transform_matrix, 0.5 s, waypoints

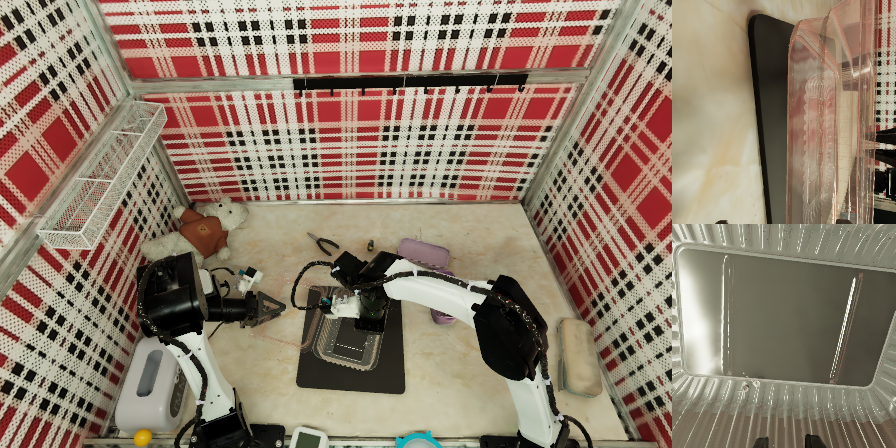R 250 28 73, 3 4 -100, 99 -12 2, 18. L 295 261 49, 21 -90 -39, -9 -41 91, 47. Camera -148 64 899, 66 5 -75, 5 -100 -3
right matrix: 0.115 0.993 0.029 0.250 0.992 -0.116 0.042 0.028 0.045 0.024 -0.999 0.073; gripper: 0.018
left matrix: 0.973 -0.086 0.215 0.295 0.161 -0.413 -0.896 0.261 0.165 0.907 -0.388 0.049; gripper: 0.047

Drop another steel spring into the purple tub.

right matrix: 0.107 0.994 0.003 0.230 0.993 -0.107 0.051 0.037 0.051 -0.003 -0.999 0.018
left matrix: 0.973 -0.083 0.214 0.295 0.162 -0.412 -0.897 0.261 0.163 0.907 -0.387 0.049; gripper: 0.048
